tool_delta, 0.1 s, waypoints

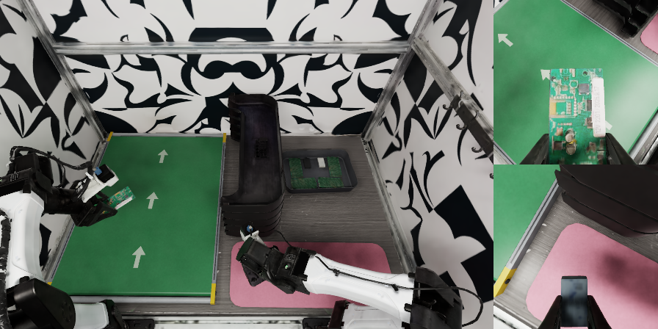R 28 803 270, -26 87 42, 88 3 48, 21. L -369 673 375, 44 82 37, 64 1 -77, 47. Camera 911, 1 79 61, 100 -1 0

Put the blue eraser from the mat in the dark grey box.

R530575445488506503493 L500500500499500500492
